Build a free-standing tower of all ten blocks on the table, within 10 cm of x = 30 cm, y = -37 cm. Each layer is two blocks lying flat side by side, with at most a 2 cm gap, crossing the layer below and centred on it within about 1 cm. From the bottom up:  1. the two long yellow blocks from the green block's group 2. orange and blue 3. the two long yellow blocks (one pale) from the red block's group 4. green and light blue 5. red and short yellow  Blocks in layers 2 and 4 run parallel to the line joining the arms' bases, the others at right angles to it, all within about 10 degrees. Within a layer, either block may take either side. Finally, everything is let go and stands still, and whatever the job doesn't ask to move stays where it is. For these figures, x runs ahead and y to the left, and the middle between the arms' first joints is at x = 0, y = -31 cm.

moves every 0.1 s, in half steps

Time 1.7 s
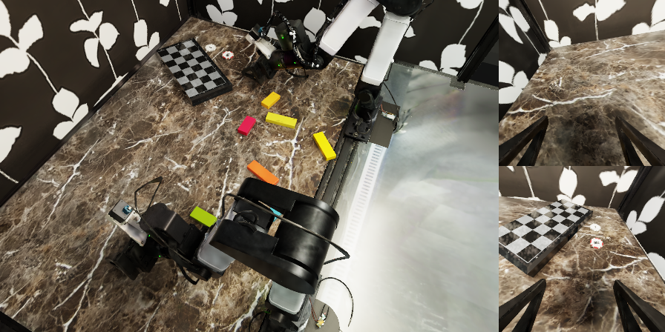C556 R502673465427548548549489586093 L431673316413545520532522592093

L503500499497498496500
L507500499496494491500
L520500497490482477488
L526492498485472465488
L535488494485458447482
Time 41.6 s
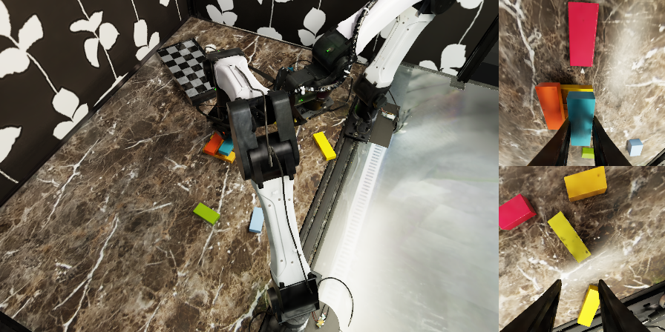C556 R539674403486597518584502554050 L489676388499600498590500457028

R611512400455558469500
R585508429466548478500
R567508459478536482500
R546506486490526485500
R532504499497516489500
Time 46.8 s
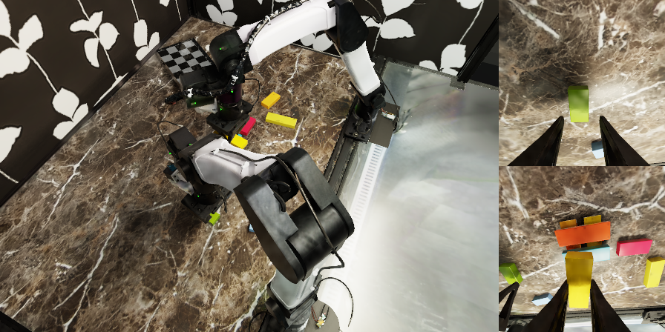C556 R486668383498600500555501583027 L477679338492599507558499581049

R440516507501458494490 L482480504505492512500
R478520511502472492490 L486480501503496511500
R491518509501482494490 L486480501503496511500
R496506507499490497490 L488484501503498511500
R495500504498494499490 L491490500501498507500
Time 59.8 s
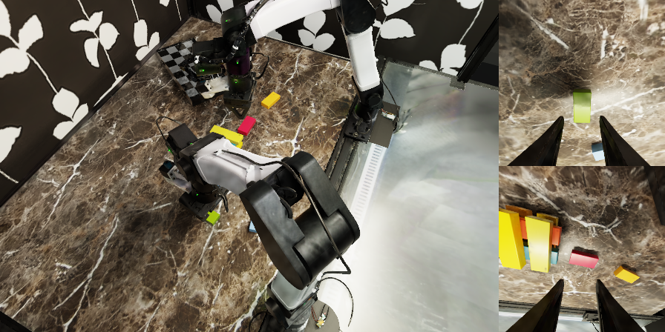C556 R498668410505600501515498599045 L475677338486599508556501583050

R574472634497394510506
R573478631497388510500
R574486630497384510500
R575490632497384510500
R568502620499390511500
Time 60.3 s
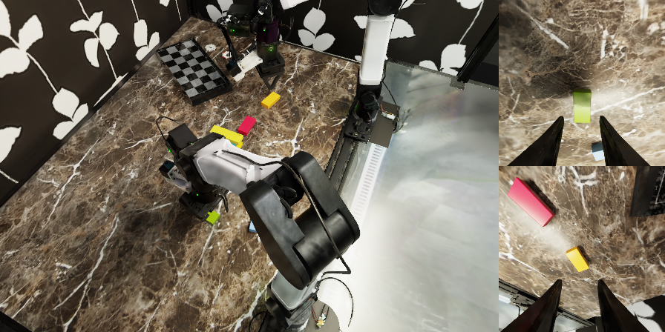C556 R516668438504600499460502591049 L475677338487599508556501583050

R561514607500396509500
R540514573500416509500
R522508548503436508500
R505496525503456508500
R501490512503472508500
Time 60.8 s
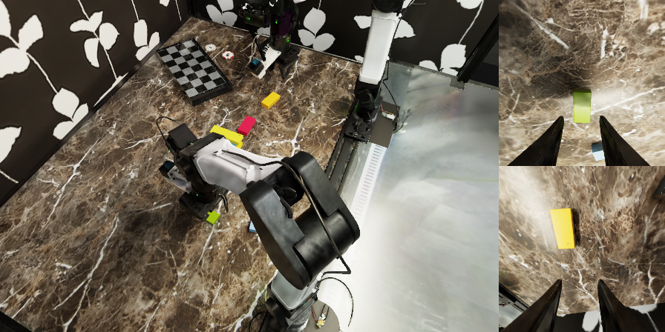C556 R523672451503600499428503569049 L475677338487599508556501583050

R499486506501484507500
R503486504502490505500
R504486502500494504500
R504486502
R504486502
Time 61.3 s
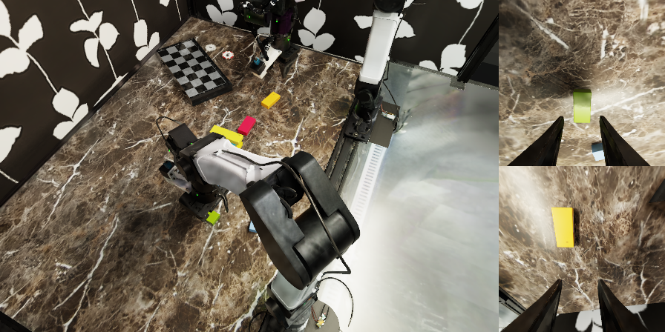C556 R523672451501600500424501565049 L475677338487599508556501583050

R504492500
R504496497
R505498496
R503500495
hold
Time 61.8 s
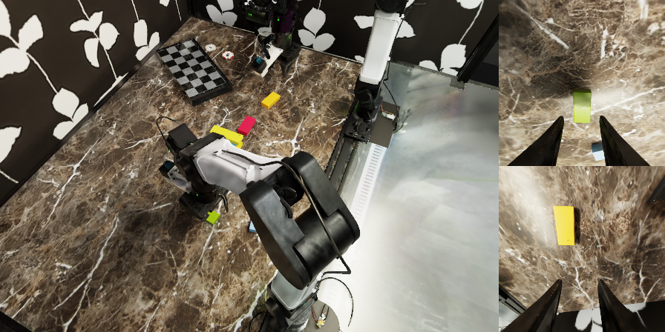C556 R523671451501600500424500564049 L475677338487599508556501583050

hold
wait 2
L499508502
L499516502
L498534504
L495546504503498499500
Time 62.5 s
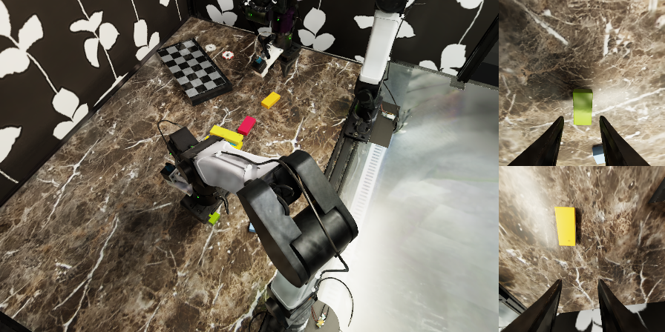C556 R524671451501600500424501564049 L475680337488599507556501583050

L494544508
L492534511
L490516515507500504500
L488506514506500506500
L490500511
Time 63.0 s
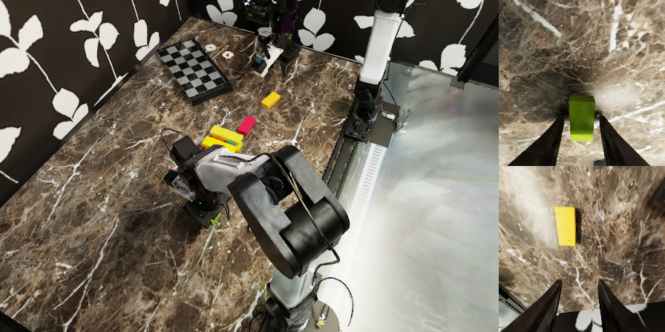C556 R524671451501600500424501564049 L475685337488599507556501583050

L494500508
L494500506
L495500504
L496500503502500501466
L496500503500500500466
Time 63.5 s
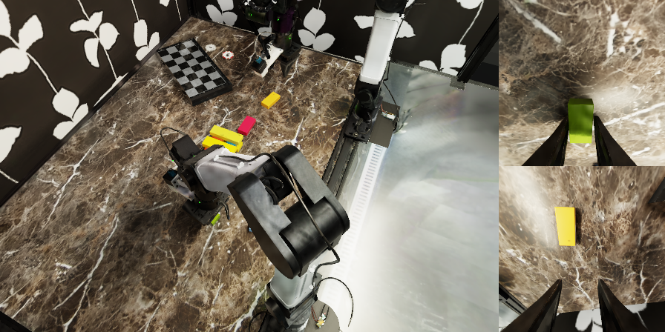C556 R524671451501600500424501564049 L475685338487599509556500583031

L499482502500500500483
L499464502500500500489
L499440502500500500489
L494418506502500501489
L496402520504512502490
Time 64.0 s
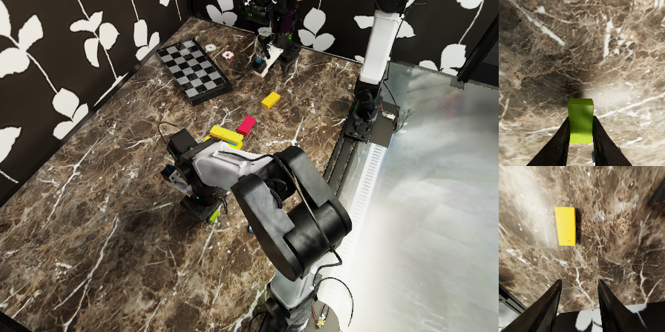C556 R524671451501600500424501564049 L474679338488599507556501583028

L501396532504524502490
L508412558502548501490
L516428581500570500490
L519460601496590498490
L520484608493600496490
